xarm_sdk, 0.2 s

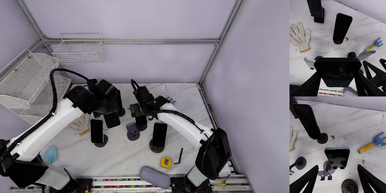R 352 -50 187, 53 23 -81, 29 -95 -8, 92. L 311 116 250, 47 0 -88, 25 -96 14, 71. Camera -57 -62 795, 64 -1 -77, -1 -100 1
right.set_servo_cartesian([352.3, -50.3, 187.1, -174.4, -35.2, 13.7])
right.set_gripper_position(844)
left.set_servo_cartesian([311.1, 116.0, 249.8, 171.0, -26.6, 18.9])
left.set_gripper_position(654)

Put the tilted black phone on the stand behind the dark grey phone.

right.set_servo_cartesian([356.8, -44.7, 179.6, -177.6, -38.1, 15.8])
right.set_gripper_position(849)
left.set_servo_cartesian([311.3, 115.5, 275.6, 166.6, -28.4, 19.9])
left.set_gripper_position(531)
